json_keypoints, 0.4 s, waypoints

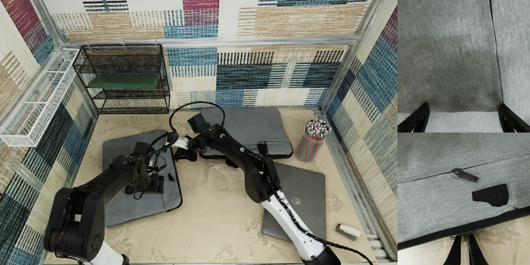R 458 146 26, 0 73 -68, 100 -2 -2, 10. L 296 247 47, 18 -1 -98, -2 -100 1, 88. Camera -124 40 876, 64 1 -77, -1 -100 -3
{"right": {"points": [458.4, 57.8, 107.5, 443.0, 146.1, 26.2, 473.1, 145.6, 25.6]}, "left": {"points": [274.1, 248.2, 164.5, 294.9, 192.8, 47.1, 297.1, 300.5, 46.1]}}

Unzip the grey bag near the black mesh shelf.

{"right": {"points": [489.9, 62.3, 96.6, 507.9, 158.1, 25.9, 527.4, 153.8, 27.8]}, "left": {"points": [263.6, 251.1, 157.0, 273.7, 197.1, 37.4, 274.9, 305.3, 37.6]}}
